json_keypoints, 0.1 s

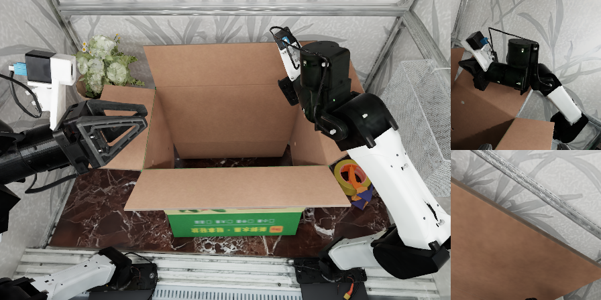R 347 -186 478, 96 -2 -28, 13 -84 52, 0. L 112 106 590, 31 -95 8, -87 -25 43, 46. Camera -143 -19 878, 56 1 -83, -3 -100 -3
{"right": {"points": [231.8, -183.5, 510.9, 345.8, -177.8, 472.3, 348.4, -194.6, 482.8]}, "left": {"points": [74.1, 219.8, 581.2, 83.0, 97.9, 604.5, 140.2, 114.5, 576.4]}}

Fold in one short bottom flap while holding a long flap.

{"right": {"points": [226.1, -186.1, 517.5, 342.1, -182.3, 485.4, 343.7, -199.5, 495.5]}, "left": {"points": [55.9, 194.5, 558.9, 68.9, 71.4, 556.7, 125.9, 92.6, 551.9]}}
